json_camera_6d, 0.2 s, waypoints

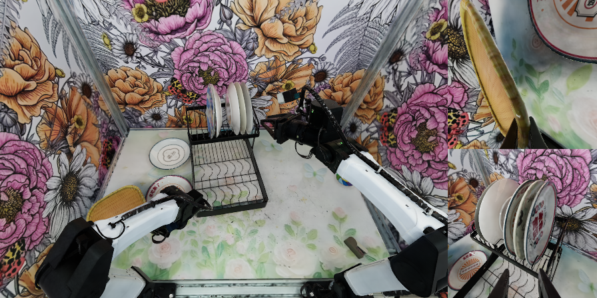R 139 -90 660, -66 -36 66, 74 -40 54, 30. L -260 246 683, -73 29 62, 65 59 49, 11. Camera 794, 0 -65 -76
{"right": {"position": [0.139, -0.090, 0.660], "rotation": [-0.069, -0.846, -0.528, 0.745, -0.396, 0.537], "gripper": 0.030}, "left": {"position": [-0.260, 0.246, 0.683], "rotation": [0.223, -0.756, 0.615, 0.649, 0.586, 0.485], "gripper": 0.011}}

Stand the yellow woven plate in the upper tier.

{"right": {"position": [0.139, -0.088, 0.666], "rotation": [-0.070, -0.853, -0.517, 0.750, -0.387, 0.537], "gripper": 0.030}, "left": {"position": [-0.266, 0.237, 0.673], "rotation": [0.234, -0.742, 0.628, 0.585, 0.623, 0.519], "gripper": 0.000}}
